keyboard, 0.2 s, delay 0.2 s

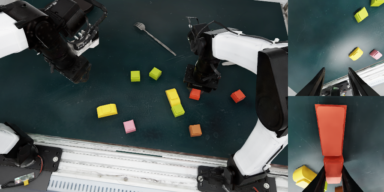R 182 678 369, 0 100 -1, 96 0 -27, 31. L -188 566 362, 11 98 15, 80 0 -59, 54. Camera 700, 1 89 45, 100 -1 0

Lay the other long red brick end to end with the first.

R> d1 w2 i1 x31 L> x1
